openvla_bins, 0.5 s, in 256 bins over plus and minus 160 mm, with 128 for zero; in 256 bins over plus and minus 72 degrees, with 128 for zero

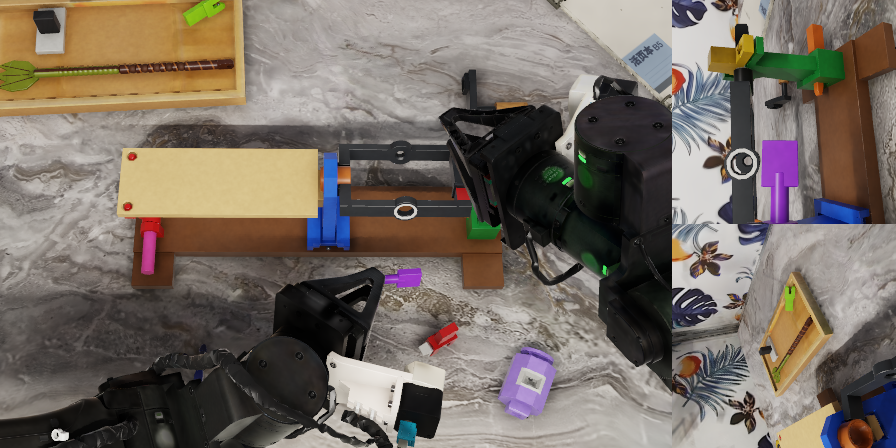R 99 -73 700, -54 -49 68, 29 65 70, 24. L 28 56 732, 59 -52 62, -10 72 69, 13. Camera 834, 3 -36 -93

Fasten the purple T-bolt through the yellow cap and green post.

130 144 128 87 116 133 64 128 128 129 128 128 128 0
